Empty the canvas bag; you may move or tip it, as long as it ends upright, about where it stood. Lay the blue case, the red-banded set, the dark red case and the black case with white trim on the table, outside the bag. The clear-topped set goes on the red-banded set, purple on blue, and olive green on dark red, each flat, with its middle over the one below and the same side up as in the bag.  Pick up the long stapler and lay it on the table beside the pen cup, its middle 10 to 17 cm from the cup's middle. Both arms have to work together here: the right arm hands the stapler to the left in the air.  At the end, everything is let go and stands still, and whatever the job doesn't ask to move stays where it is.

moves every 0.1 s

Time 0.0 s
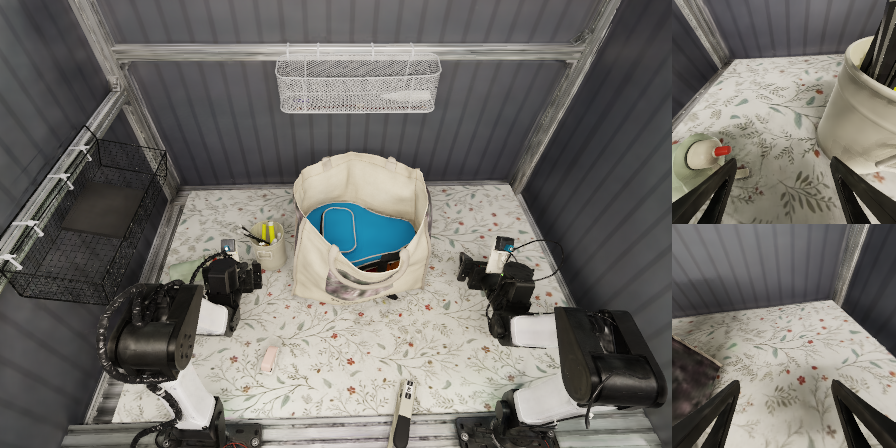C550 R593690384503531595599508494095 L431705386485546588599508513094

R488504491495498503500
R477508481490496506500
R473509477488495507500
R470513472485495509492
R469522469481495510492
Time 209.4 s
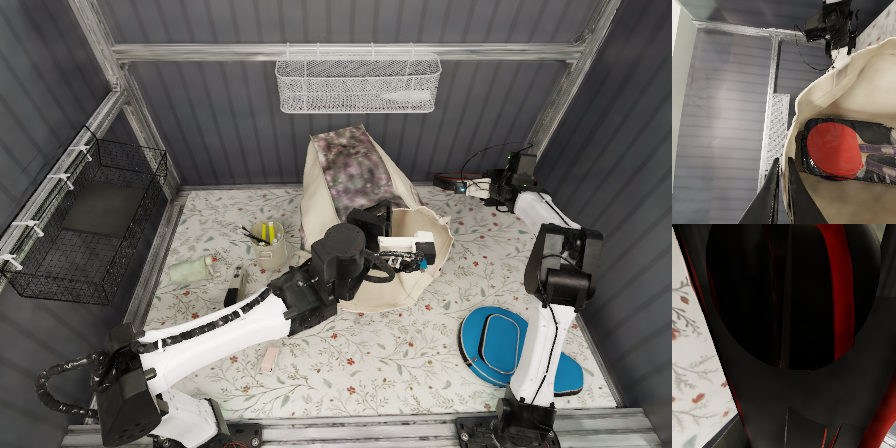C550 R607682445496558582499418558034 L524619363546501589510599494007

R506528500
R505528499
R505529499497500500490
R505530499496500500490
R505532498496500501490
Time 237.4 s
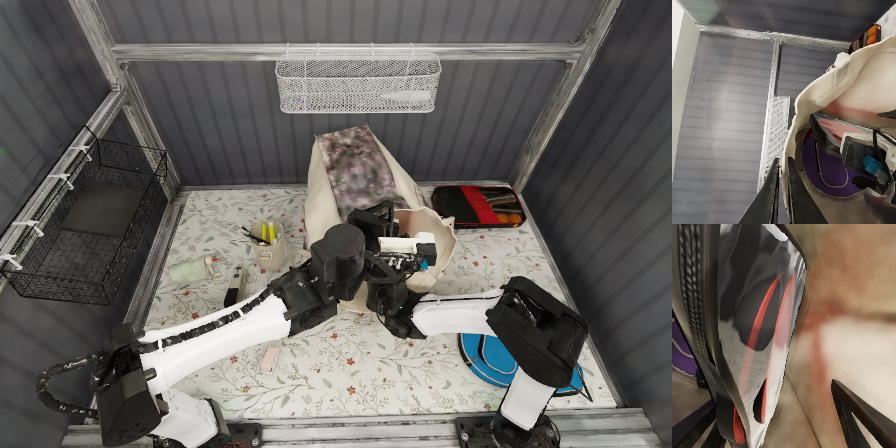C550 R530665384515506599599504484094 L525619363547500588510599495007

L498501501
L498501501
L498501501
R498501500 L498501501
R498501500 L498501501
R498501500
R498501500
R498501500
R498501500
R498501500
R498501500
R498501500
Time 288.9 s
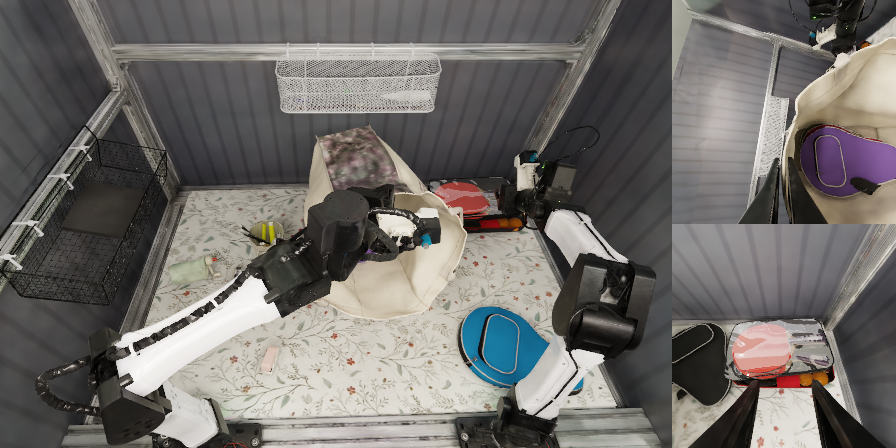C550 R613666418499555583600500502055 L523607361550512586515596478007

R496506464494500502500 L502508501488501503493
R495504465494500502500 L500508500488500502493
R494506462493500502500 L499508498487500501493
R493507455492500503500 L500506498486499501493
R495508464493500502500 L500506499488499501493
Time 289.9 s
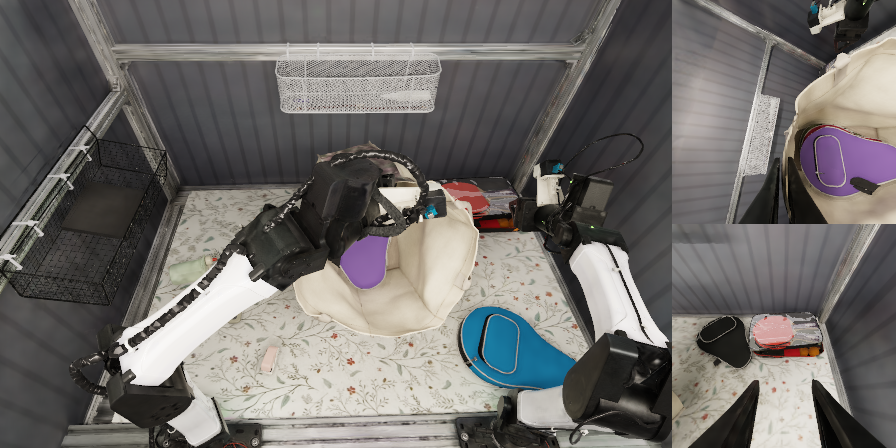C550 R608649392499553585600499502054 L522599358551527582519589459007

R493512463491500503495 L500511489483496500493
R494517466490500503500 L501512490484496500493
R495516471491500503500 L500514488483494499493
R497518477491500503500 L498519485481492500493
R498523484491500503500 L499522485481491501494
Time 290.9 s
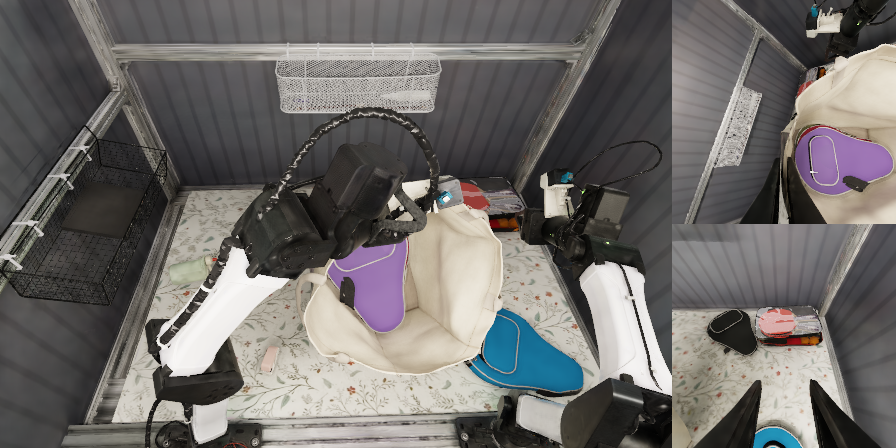C550 R606647381499556583600500502051 L524597348550543576529574439006

R500520497494500502500 L495523505494493504495
R501512499496500502500 L496523508494494503495
R501507500 L496527513492494502495
R501505501 L494524514492495500495
R500502501 L490520518491495496495
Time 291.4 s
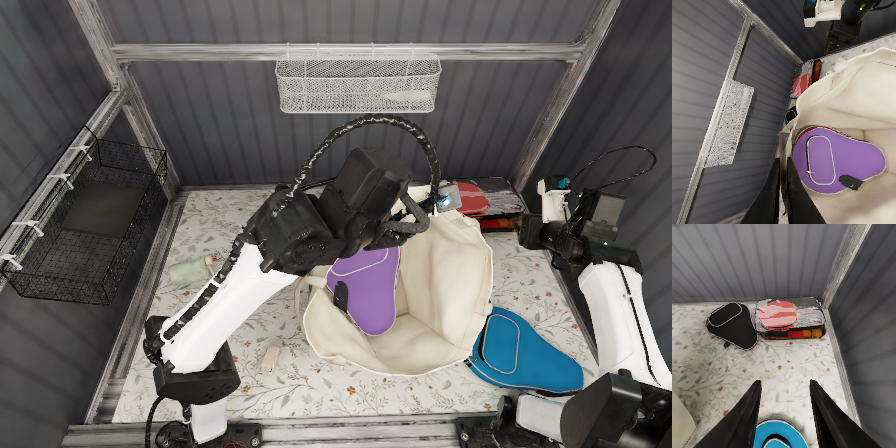C550 R606651380497559581600502502051 L524604351547548574528571436005

L490525520489496496495
L493529523487497496495
L498532523486497497495
L502534521485498498495
L504535517485499499495
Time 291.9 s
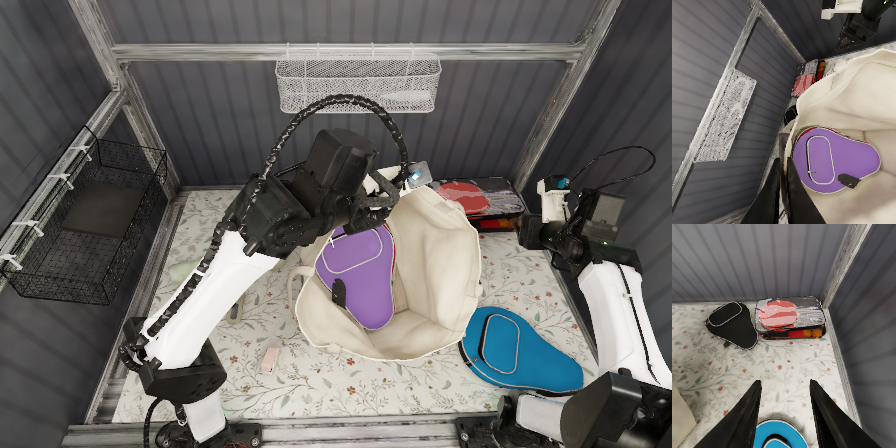C550 R606651380497559580600502502051 L517604359549548573535565433005

L506536515486499500495
L508536514486499501495
L509537513486499501495
L510537512486499502495
L509537512486499502495
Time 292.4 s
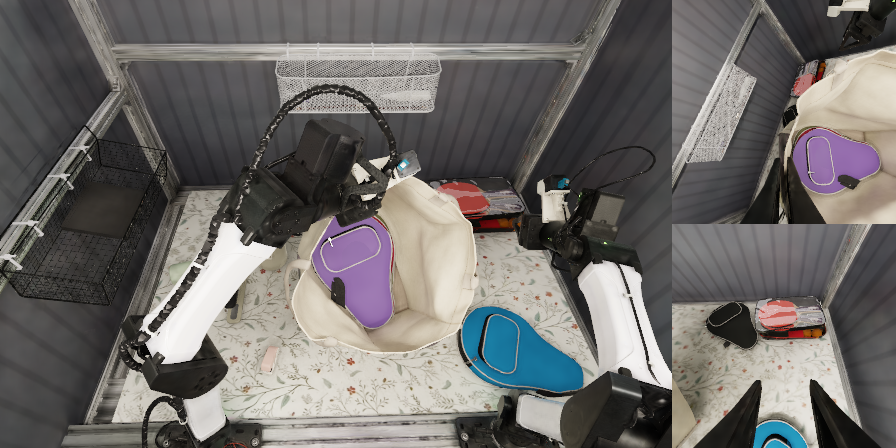C550 R606651380497559580600502502051 L516605363550549571537562431005

L509538512485498502495
L508538509486498502495
L508537506486498503495
L508537504487498503495
L508537504487498503495
L508537504487498504495
L508537504487498504495
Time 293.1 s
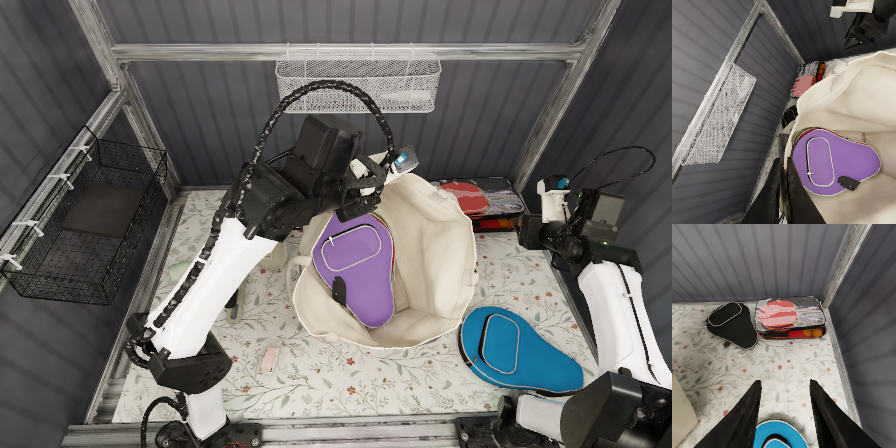C550 R606651380497559580600502502051 L516605365551550570538561430005

L508536503487498504495
L508535501487499504495
L506535500488499505495
L506534499488499505495
L506535498488499505495
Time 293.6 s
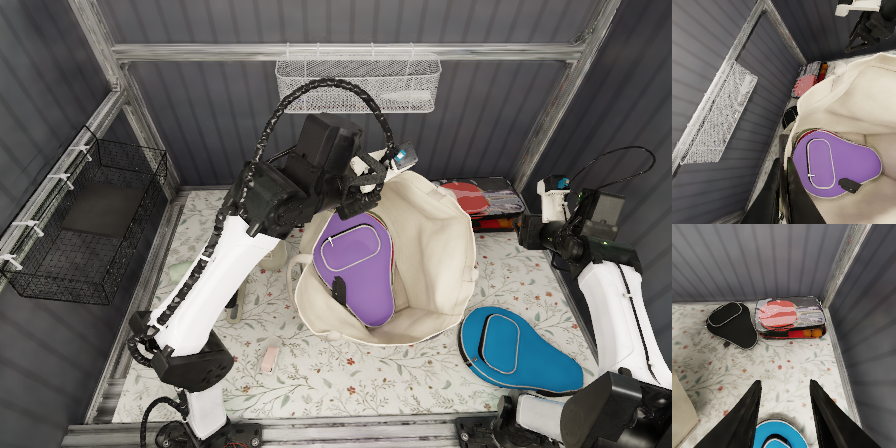C550 R606651380497559580600502502051 L516605366550549571539560430005

L506534498488500505495
L505534498488500505495
L505534497488500505495
L505534497488500505495
L505533497488500505495
L505533496488500505495
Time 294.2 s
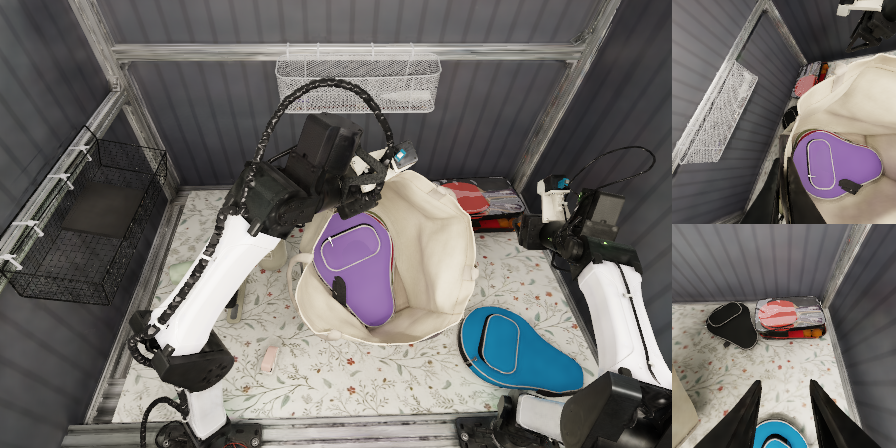C550 R606651380497559580600502502051 L516605367550549571540560430005

L505533496488500505495
L505533496488500505495
L505533496488500505495
L505533496488500505495
R500500500 L500500500500500500495
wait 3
L499507514
L497512528498500500495
L498512527
L499516534498501501495
L499519537498502501494
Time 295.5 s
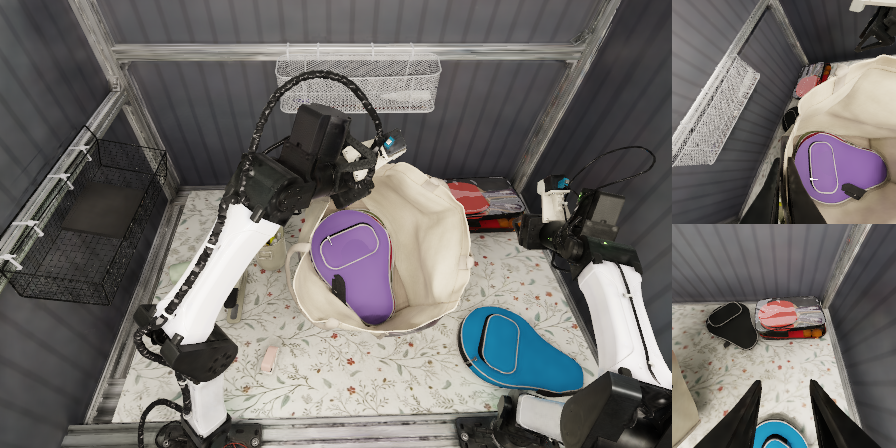C550 R606651380497559580600502502051 L514607374552549570542556429006

L499517530499502503494
L496521533498502502494
L493523534497503501494
L494521528498503502494
L493526531496503501494
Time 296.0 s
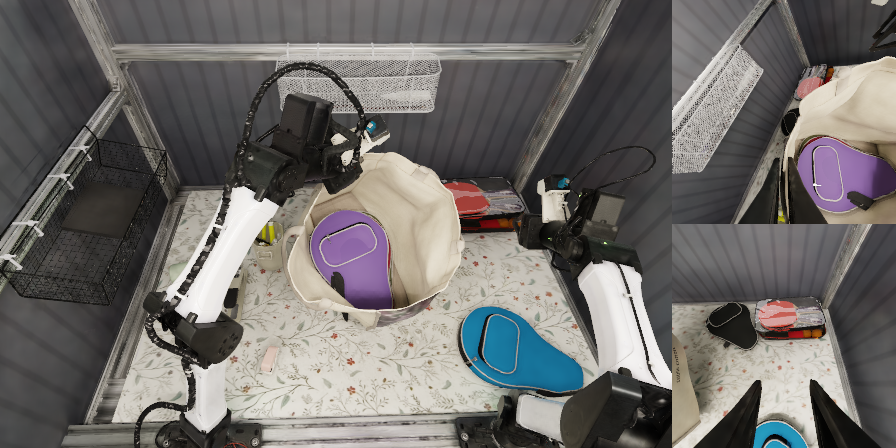C550 R606651380497559581600502502051 L510611386556549566545549425007

L491528534495503500493
L493525528496503501493
L493529528494503500493
L491531527493503500493
L492534523491502500493
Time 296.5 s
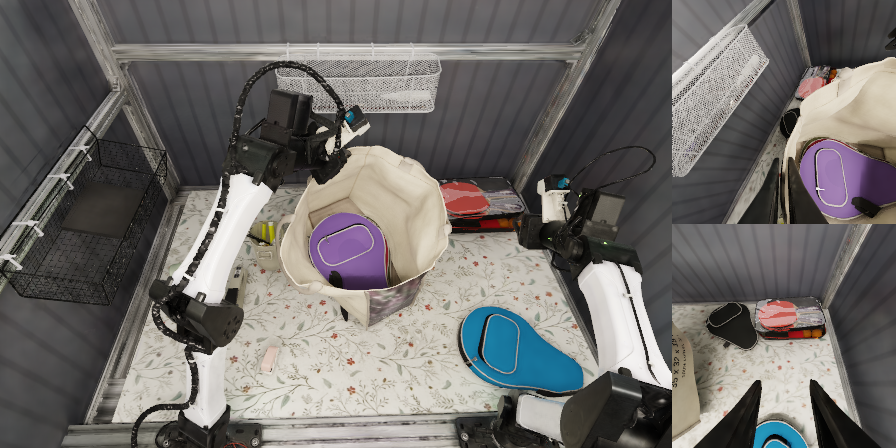C550 R606651380497559581600502502051 L505617398560550563549540422007

L492537521489501501493
L494539513487500502493
L496540507485499503493
L493542500484498504493
L490542496483497505493
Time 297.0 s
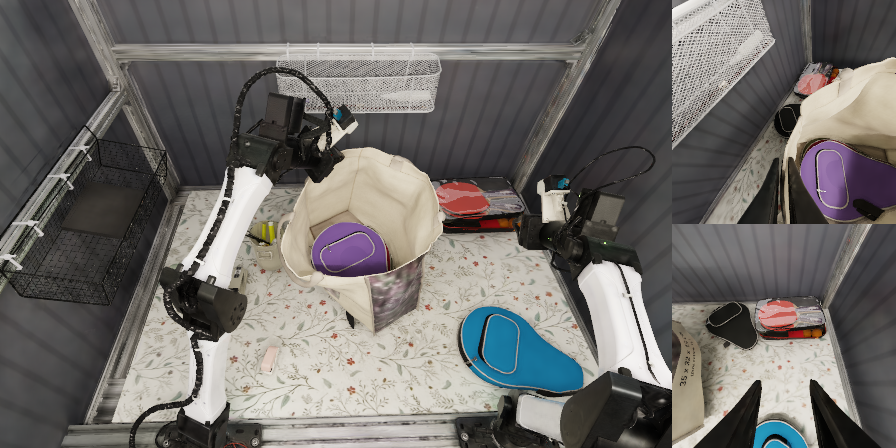C550 R606651380497559580600502502051 L502627405560554559554526420007

L485541491483497506493
L482539489484496506493
L480537485484495506493
L478531481486494506493
L477515475491492506493
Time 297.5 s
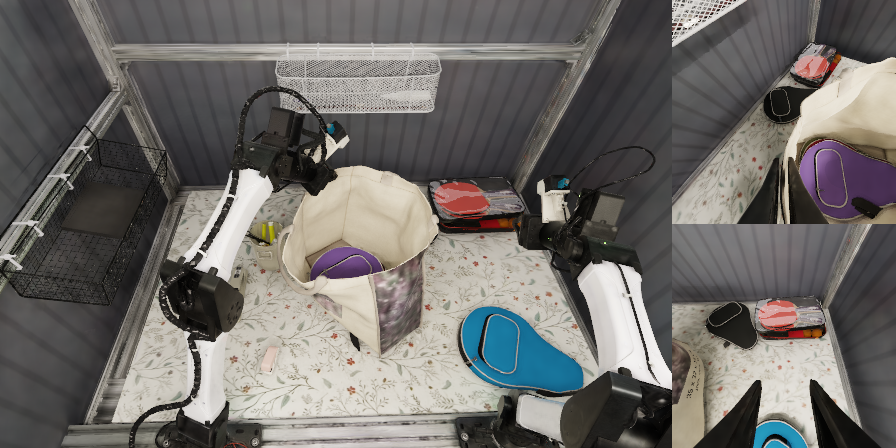C550 R606651380497559580600502502051 L498640405557564552561511421007

L475509470493488505493
L474511467492483505493
L474511465493479505493
L476511464493476505493
L477510464493475505493
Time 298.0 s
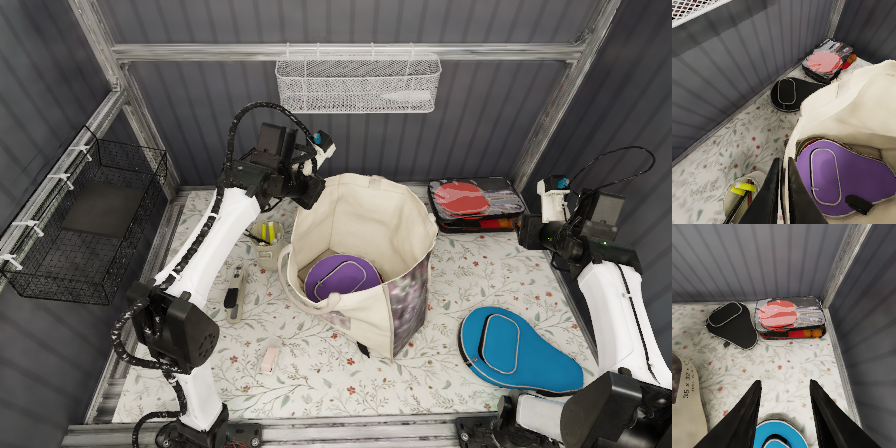C550 R606651380497559580600502502051 L491640395545566561576508435007

L478510464494474504493
L477509465494473503493
L475508463494472503493
L475508462494471503493
L475508460494470503493
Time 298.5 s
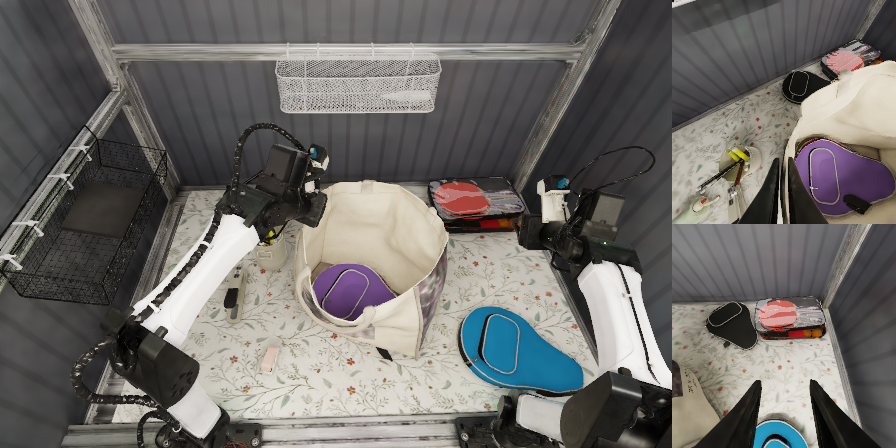C550 R606651380497559580600502502051 L489641384528566570590507457007

L474508458494469503493
L473508457494469503493
L471507456495469504493
L470507455495469504493
L470507455495469504493
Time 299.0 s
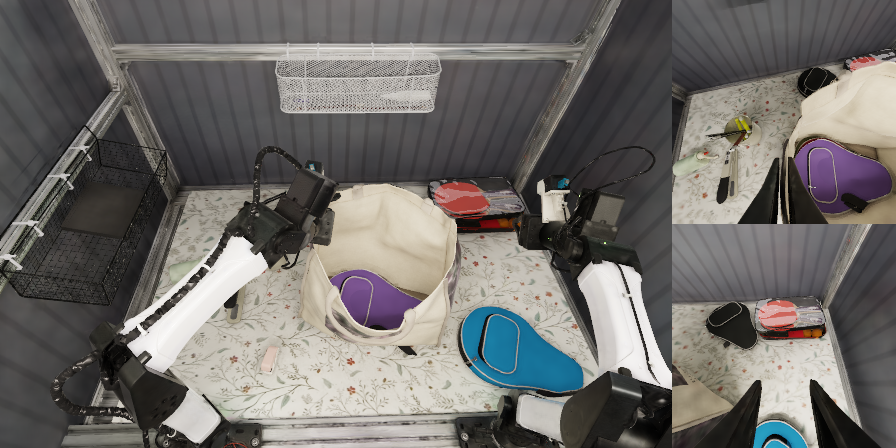C550 R606651380497559580600502502051 L488641372507567574599506486007

L471507465495476504493
L471506468495477504493
L473506469494479504493
L477506468494481504493
L481506474494486505493
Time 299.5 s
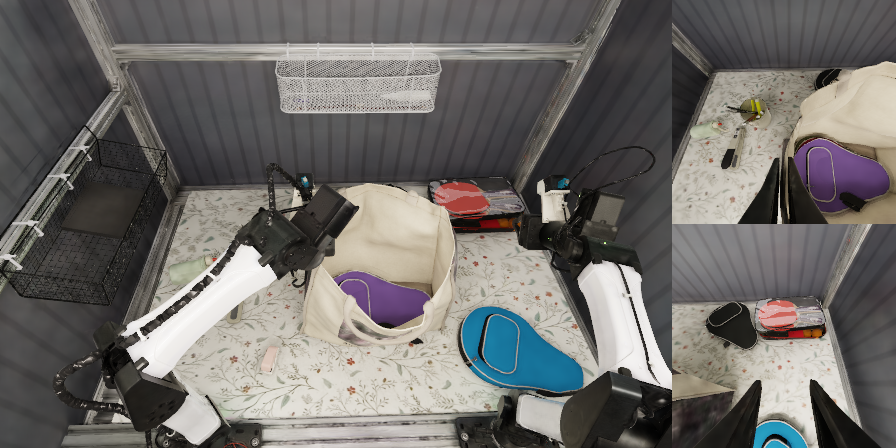C550 R606651380497559580600502502051 L485641364490567574600505508007

L482505476495488505493
L482505478495489505493
L483506477495490505493
L484505478495490505493
L484505480495492505493
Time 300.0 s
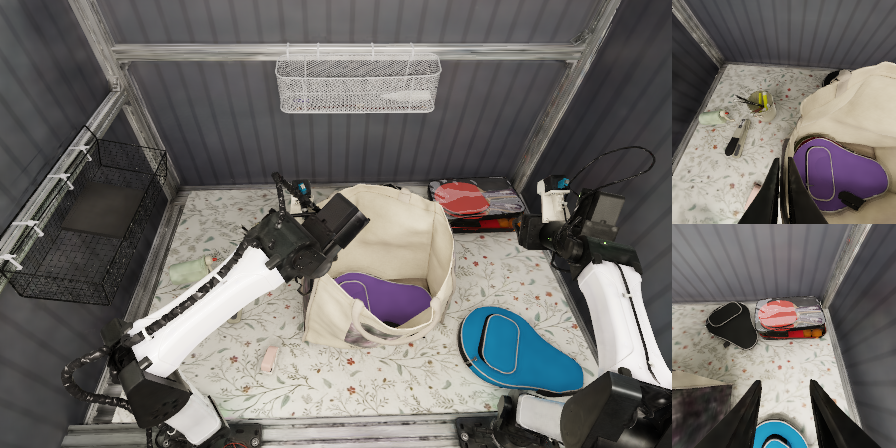C550 R606651380497559580600502502051 L484641360483567572598504519007

L486505481494492505493
L486505481495492505493
L486505483495494505493
L486505484495496505493
L486505486494497505493
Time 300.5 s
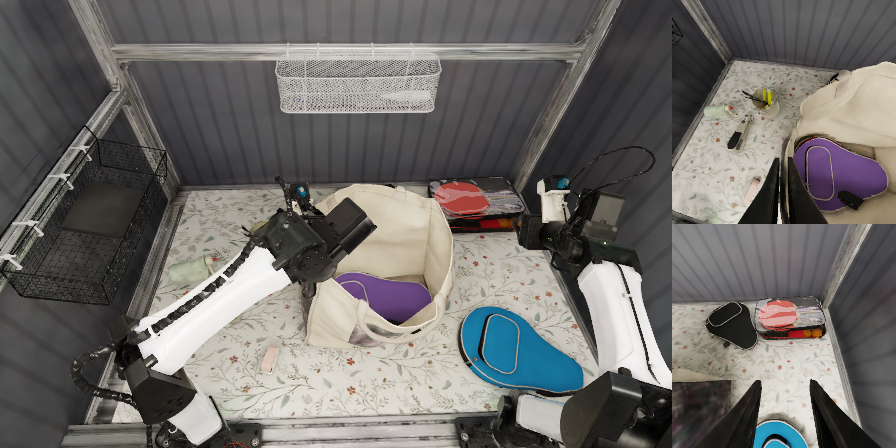C550 R606651380497559580600502502051 L484641358479567571597504524007

L487505487494498505493
L488505487494498505493
L488505488494499505493
L489505489495499505493
L490504490495500505493
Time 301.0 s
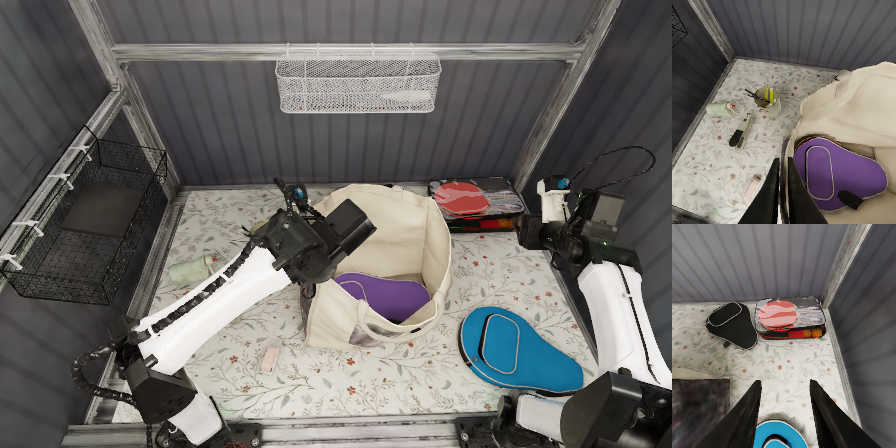C550 R606651380497559580600502502050 L483641357478567571596504527007

L491504491495500505493
L492504492495501505493
L492504494496501505493
L494504495496502505493
L494504496496502505493
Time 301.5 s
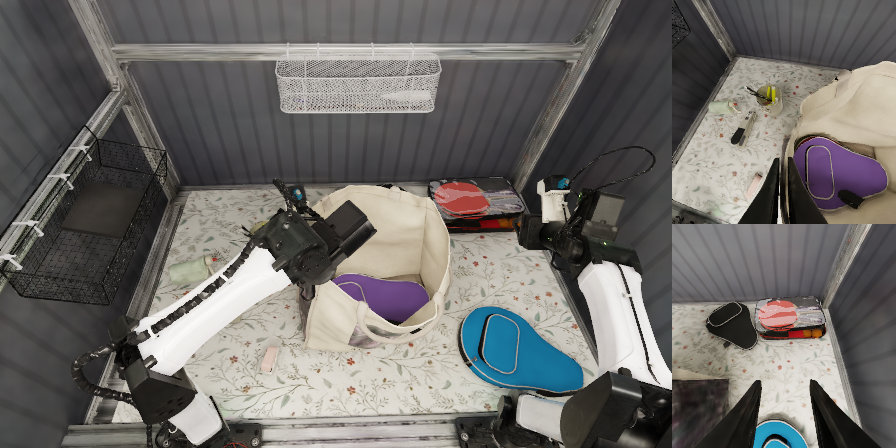C550 R606651380497559580600502502050 L482641356477568570596504528007

L494504496496502505493
L495503496497501504493
L496503496497502504493
L497503497497501503493
L497503498498501503493
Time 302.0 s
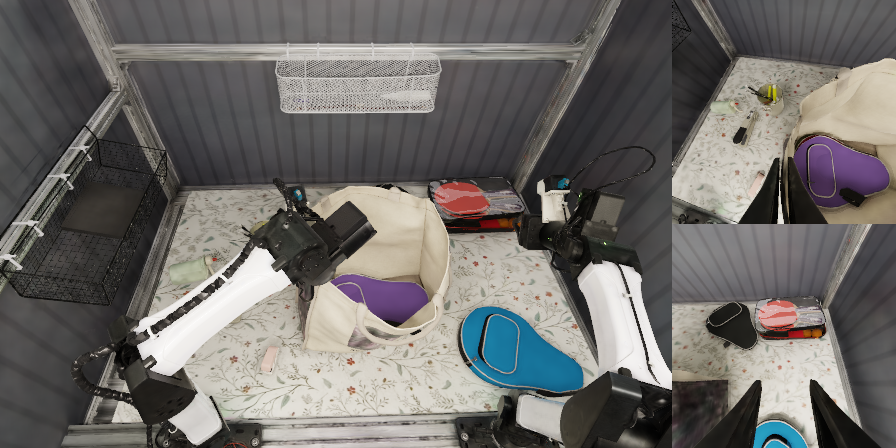C550 R606651380497559580600502502050 L482641355476568569596506527007

L498503498498501502493
L498503498499501503493
L498503499499501503494
L498503499
L497503499
L498503499
L499503500
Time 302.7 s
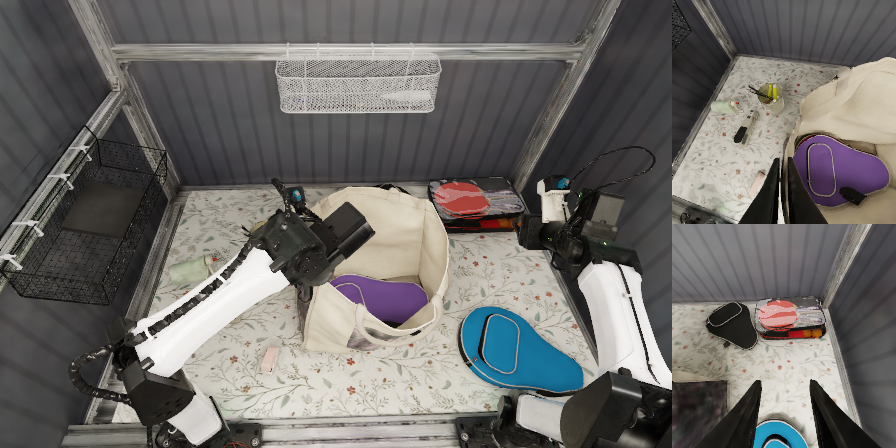C550 R606651380497559580600502502050 L481641355477569569596506527007

L499503500
L499503500
L499503500
L499502501
L499502501
L499502500
L499502500
L499502500
L499502501
L499502500499500502539
L499502500499500502539
L501501502500499500527
L507496508505498496500
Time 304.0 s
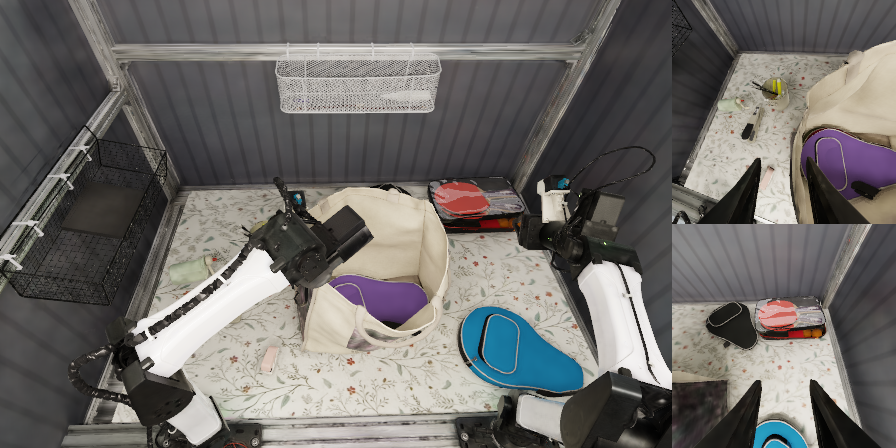C550 R606651380497559580600502502050 L479642352474571565596513524044

L507496508505498495500
L507496508505498495500
R481488499501498499506 L507482508510499497500
R462475498503497497506 L507468508516499498500
R446464495504495497510 L506455509521499499500
R445455492506497497507 L505444511526499499500
R456459491505500497500 L506442515528498496500
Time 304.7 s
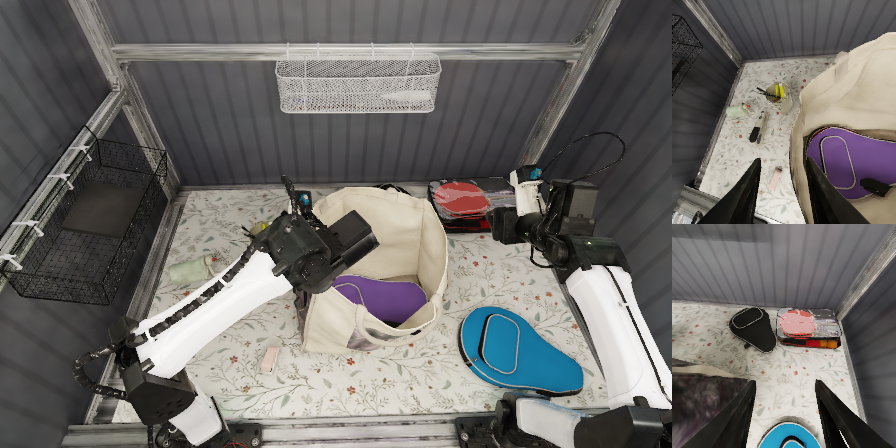C550 R587641379491555583599498513062 L479638351472566569596521519044

R465468490503501498500 L505443517529496492500
R471476490502502498500 L505447517528495491500
R471479489502502498500 L504452516525495489500
R468479488502501498500 L503455515524496487500
R469478487503501498500 L502459514522496486500
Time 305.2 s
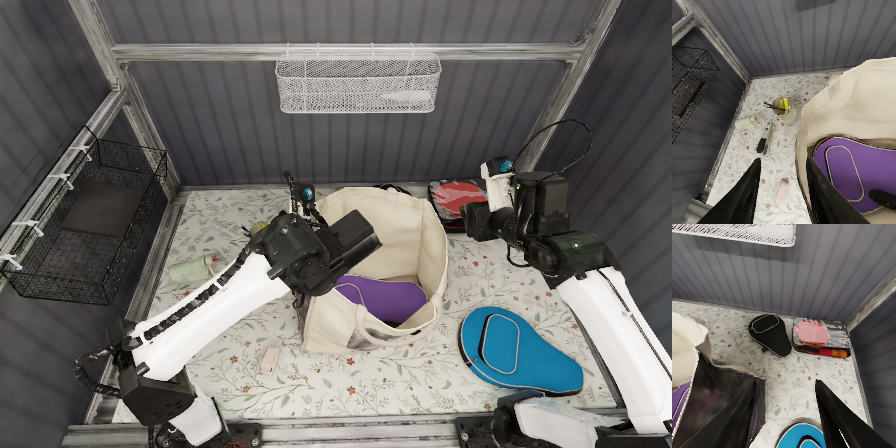C550 R570632375488552585598494518062 L479632352470558575595526518044

R469479487503501498500 L495461512521496485500
R469483487502501498500 L487463511520496483500
R476487490501502498500 L487463510520496483500
R482493493500503498500 L478463511520497481500
R485498495498503497500 L473466511519499480500
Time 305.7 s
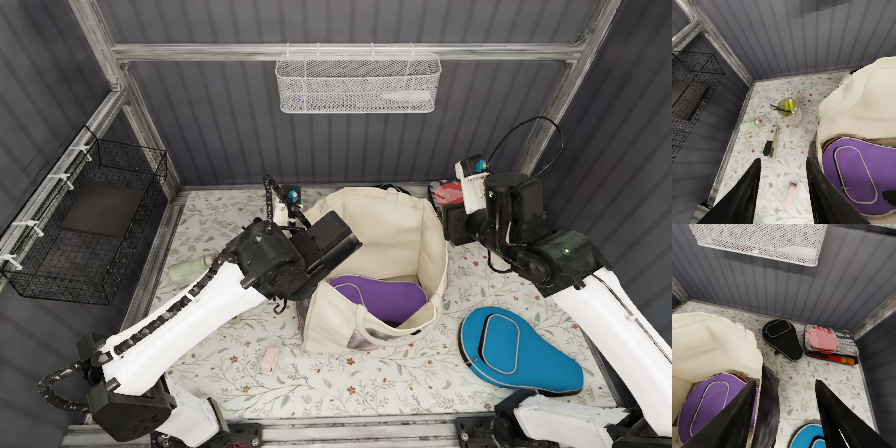C550 R557627369485549586597490523062 L471632351471557577595527516044

R490507497494504497500 L466469510517500480500
R495512499492504497500 L466465510518502479500
R501511501493505498500 L482463513519501480500
R502518500490504497500 L484464514518502481500
R501523499487503497500 L482465515518503482500
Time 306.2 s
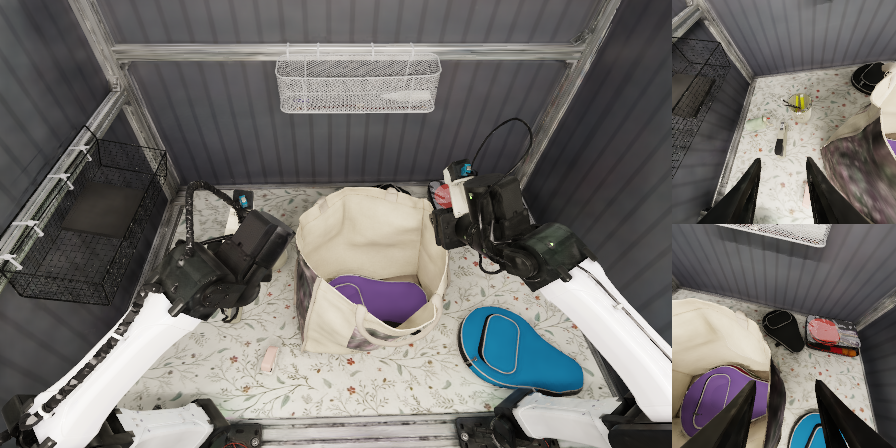C550 R555632369489557581597489522062 L455634349477560576597522512044

R501519500489503498500 L485466515518501483500
R501520499488503498500 L481461513520502483500
R500519498488502499500 L479458514521504483500
R499514499491502499500 L483460516520502485500
R499513499492501500500 L480457515521504486500
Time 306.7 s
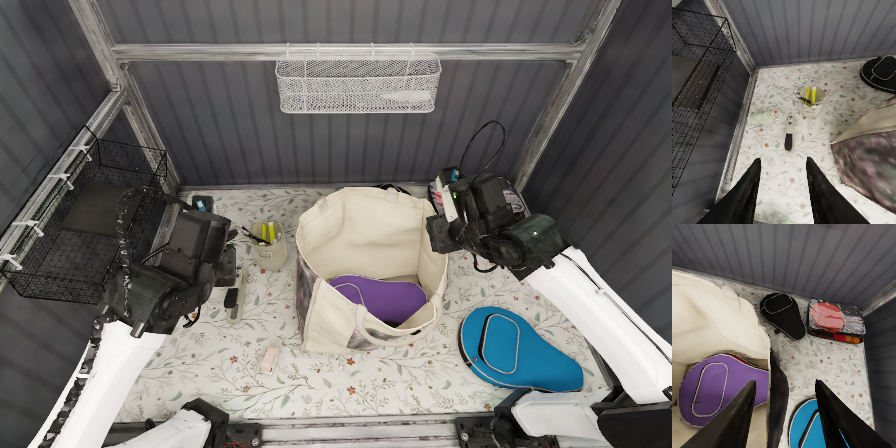C550 R554639368492567574597488521062 L442637347481565574598516512044

R500510499493501500500 L480455516522506487500
R500507500494501500500 L481456517522503489500
R500504500496501500500 L483453516524505491500
R499502501497501501500 L487452518524507493500
L479452518524504494500
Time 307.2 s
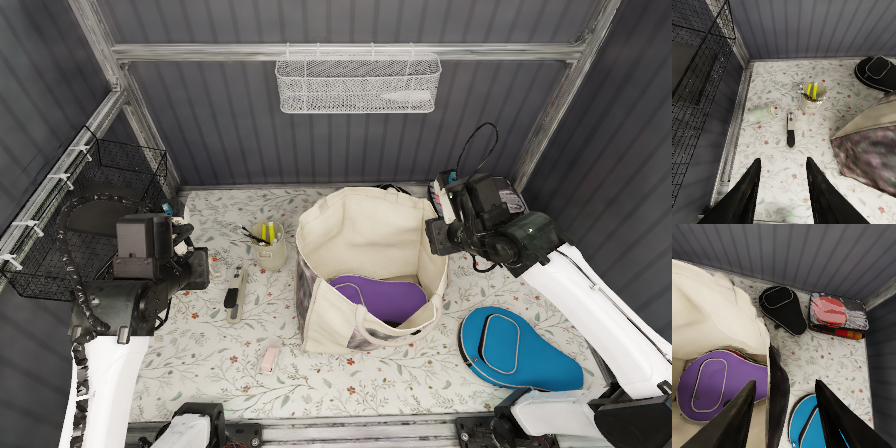C550 R555641368493570571597488521062 L431639345491569572600505508044

L487450519525504497500
L491450519525505499500
L490451519524504500500
L485451519524501501500
L485452519523500502500
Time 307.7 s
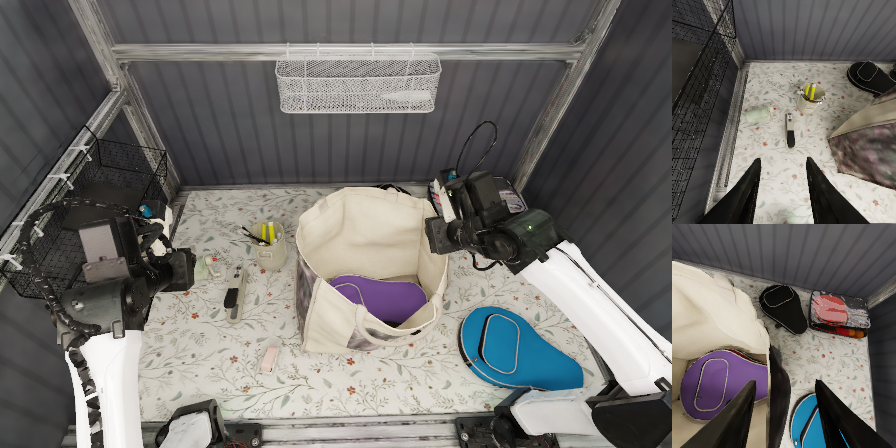C550 R554641368493571570597489521062 L427638345499567574600498503044

L487452519523501503500
L488452518523500504500
L487452517522499505500
L485453517522499506500
L483454517521498506500
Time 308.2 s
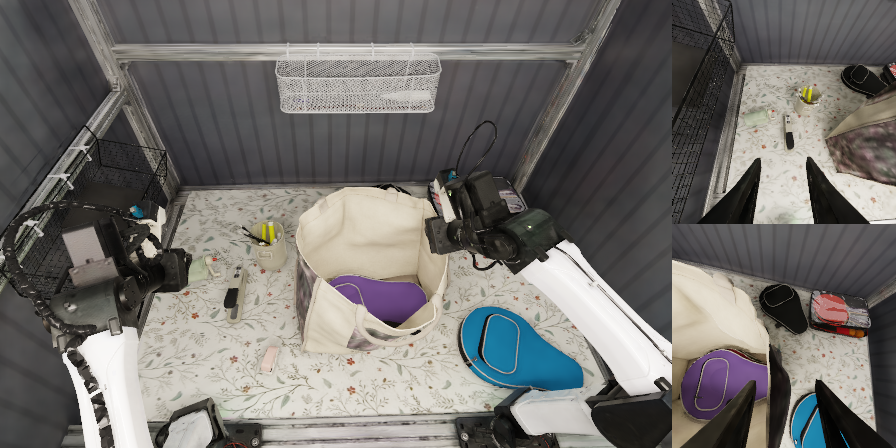C550 R554642368493572569597489521062 L426637345503566575600495500044

L485454517521497506500
L489454517520497507500
L490454516520497507500
L489454516520496507500
L489453515521496507500
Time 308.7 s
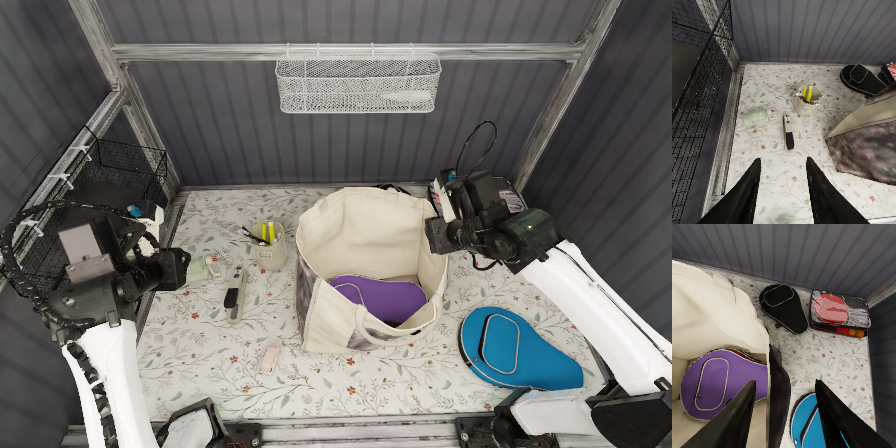C550 R554642368493572569597489521062 L425638346505566575600493499044

L488453515521496508500
L489454515520496508500
L489458514519496507500
L490468514515497506500
L491478513511497504500
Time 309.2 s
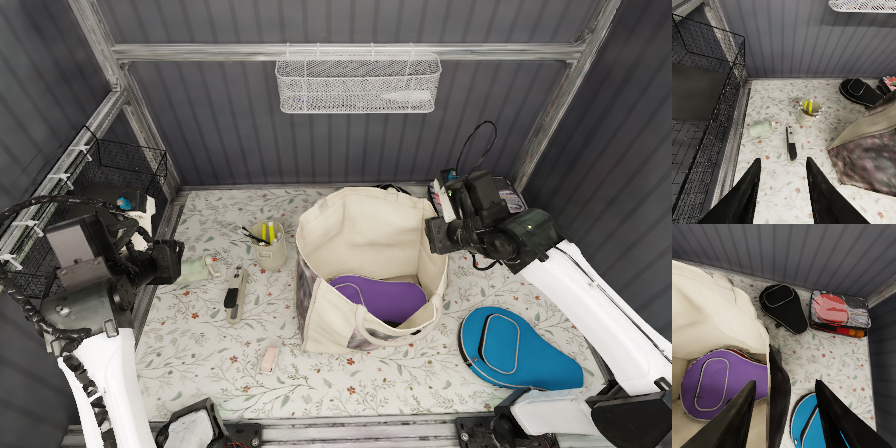C550 R554642368493572569597489521062 L424630347501557582600497500044

L492485512508498504500
L493488510506498503500
L495491507505499503500
L497495505503500502500
L499497502
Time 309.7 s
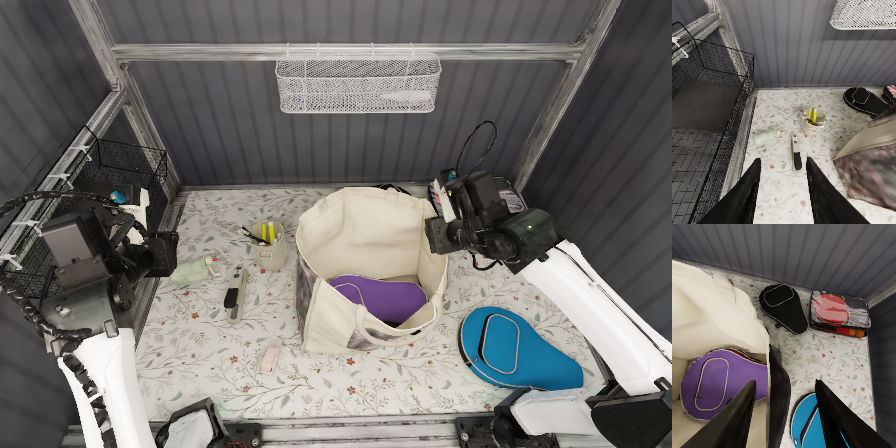C550 R554642368493572569597489521062 L422626349498552586600500502044

hold
hold
L501502499
L501502499
L501502500
L501502500
L501502500
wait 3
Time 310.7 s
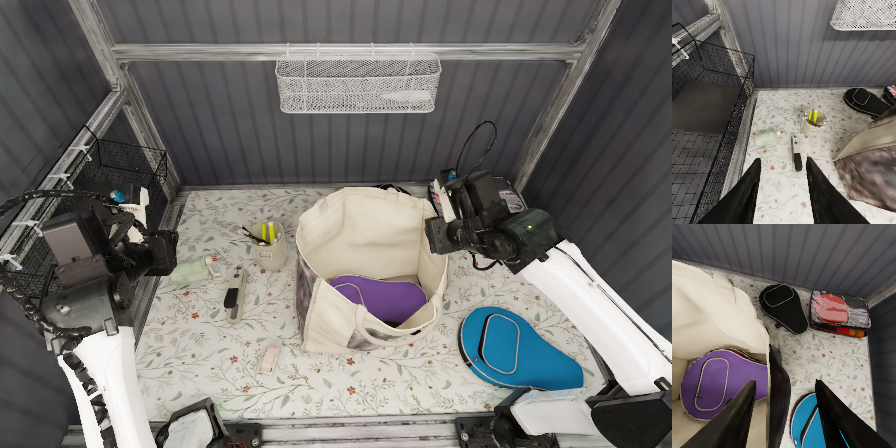C550 R554642368493572569597489521062 L421626350498551586600500502044

R500499500500500500460
R500500500500500500460
R500500500500500500460
R498500498500499500477
R497501497499498500487
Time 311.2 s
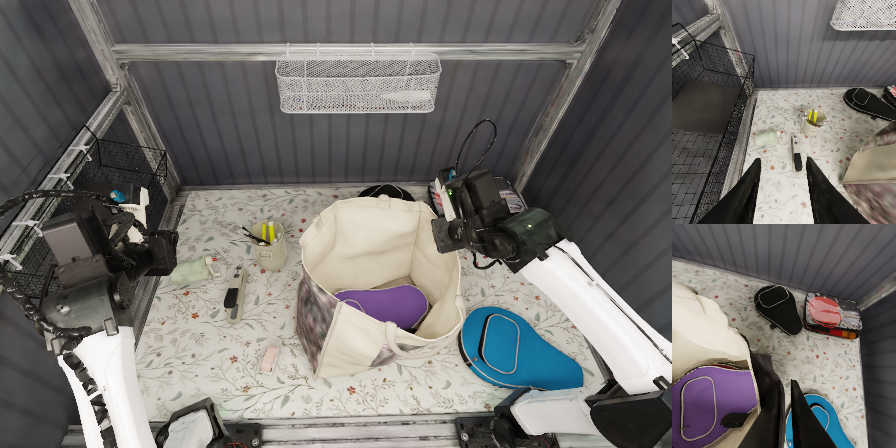C550 R556641369497571571597485520012 L421626350498551586600500502044

R496501497499500504489
R496501497499500505489
R496501497499500505489
R493494500501493503490
R490487502503486501490
R483479500506482498490
R478471498509480496490
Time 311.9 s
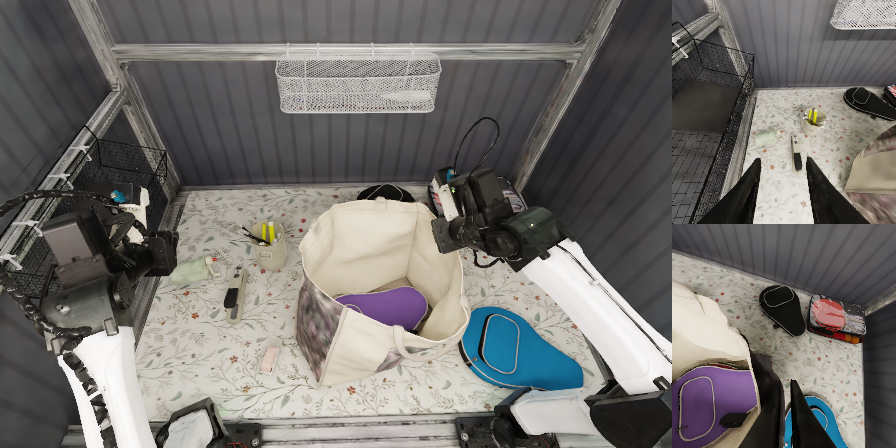C550 R554641369491571570595484528012 L422627350498552585600500502044

R474463493512483494490
R472456490516487493490
R473453488518493492490
R478453488520498492490
R482454488520501491490
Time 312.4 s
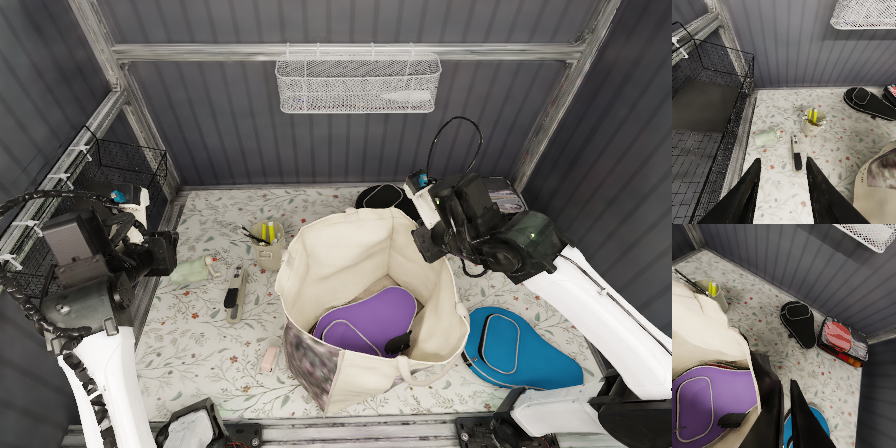C550 R540631360481565574586475545012 L422627350498552585600500502044

R484456490520504491490
R484458490521506491490
R484459489521507492490
R484459488522507493490
R484458488522508493490
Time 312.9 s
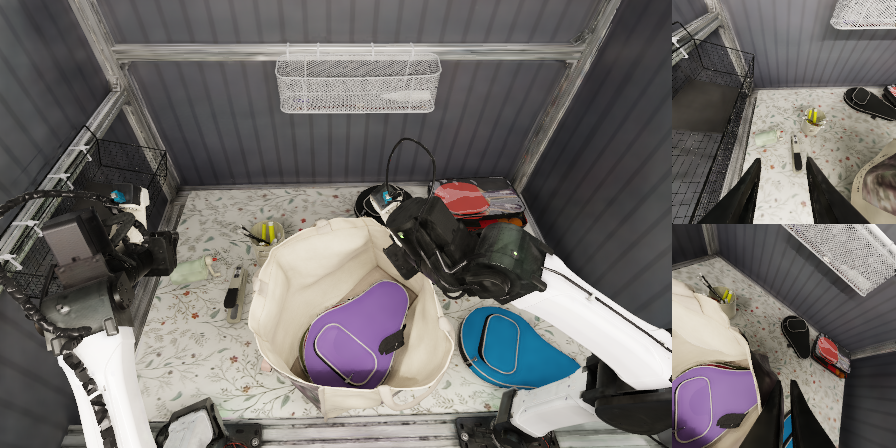C550 R526623351482556581578459546011 L422627350498552585600500502044

R484457488523508494490
R485458488523508493490
R488461490522509493490
R491462492522509493490
R497466497520510494490
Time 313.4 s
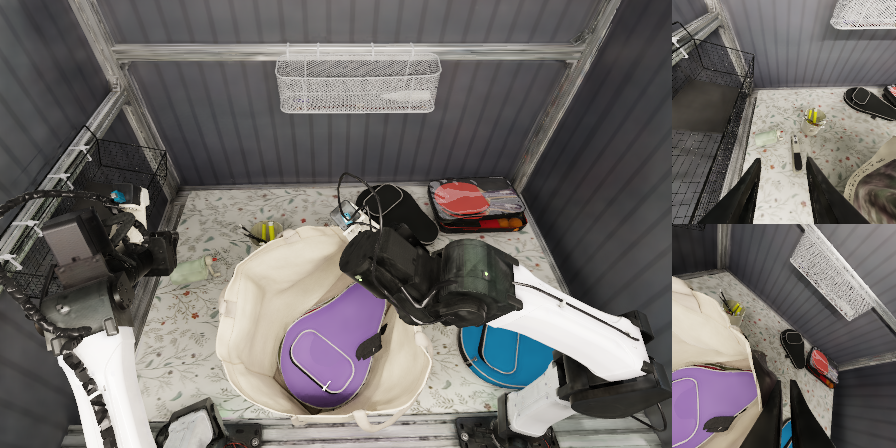C550 R513615341481545587573447543011 L422627350498552585600500502044

R503469500519510495490
R509472504516510497490
R512474507515510498490
R513475508514510499490
R513475509514510499491
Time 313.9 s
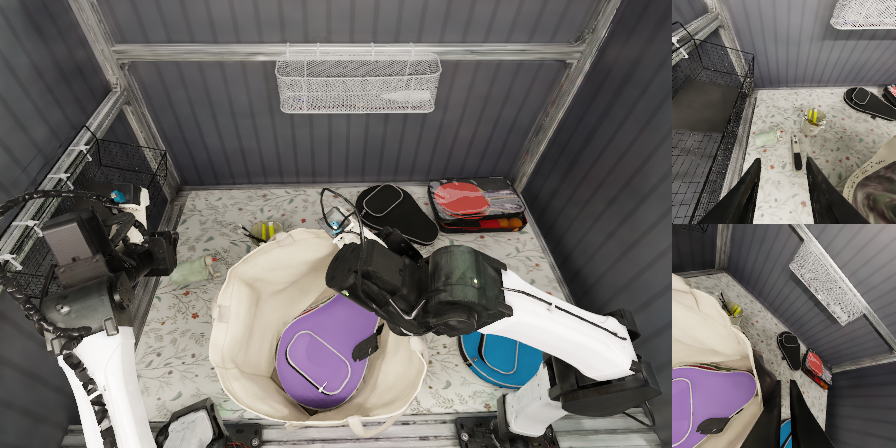C550 R512614340483542589572443541010 L422627350498552585600500502044

R514476510513510500491
R516478512512510501491
R522483516509510502491
R527487520506510503491
R536493526503510506491
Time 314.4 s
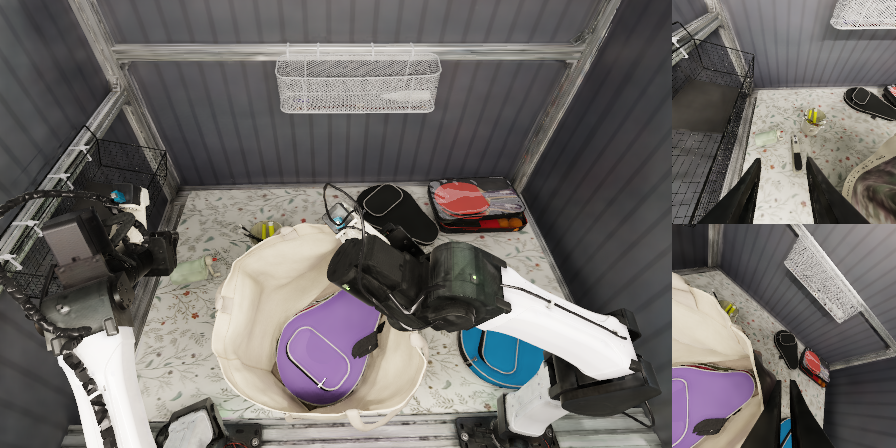C550 R514615343487542590573443538010 L422627350498552585600500502044

R541497528500509508491
R542499528498507509491
R539499527497505510491
R534501526496503511491
R530502525496502512491
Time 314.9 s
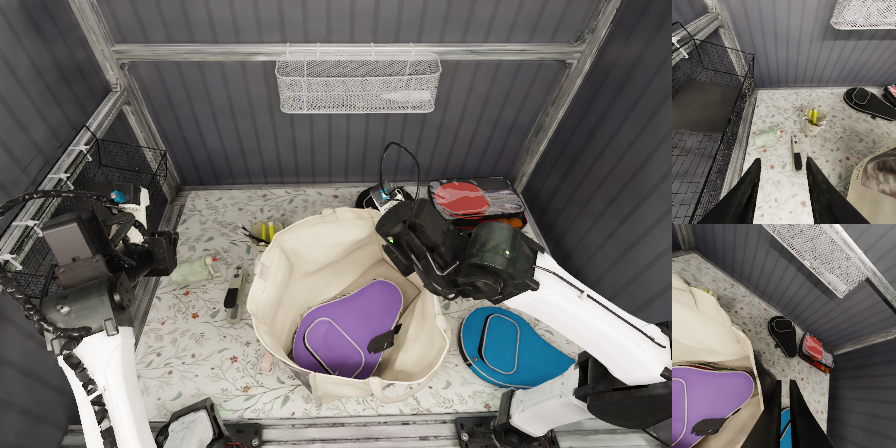C550 R530620353493551586580451536010 L422627350498552585600500502044

R526502523496501512491
R522502522497500512491
R517503519498499512491
R515503518498499511491
R513503516499498511491
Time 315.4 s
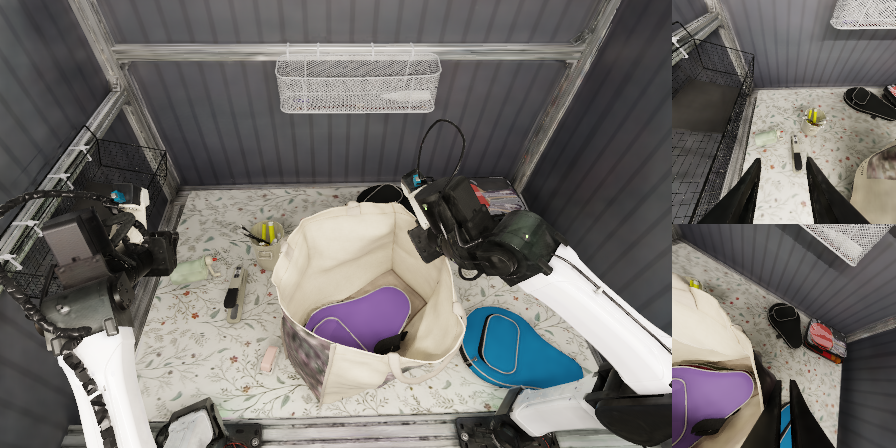C550 R542629362492563578586465537010 L422627350498552585600500502044

R512502516499498510491
R512503516500498510491
R511503516500498510491
R511504516500498510491
R511503516500497510491
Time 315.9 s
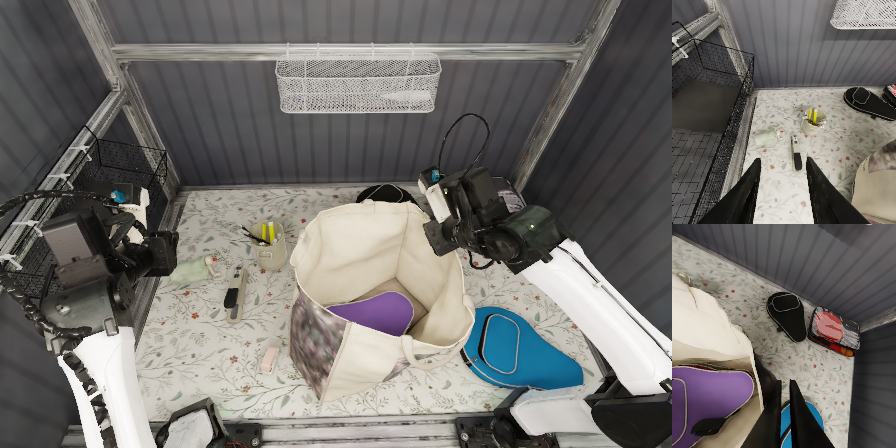C550 R550637367489569571590476537010 L422627350498552585600500502044

R505497511502497508491
R503496510502496508491
R502496510502496507491
R503499510501496507491
R502498509502497505491
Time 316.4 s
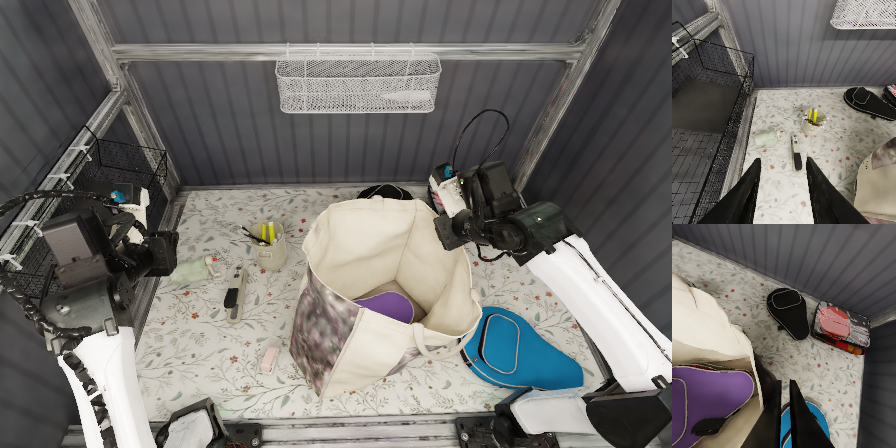C550 R554639370485572568591483537010 L422627350498552585600500502044

R500499508502497504491
R498500507502497504491
R500502508501497504491
R501503509501497504491
R500501508502497504491
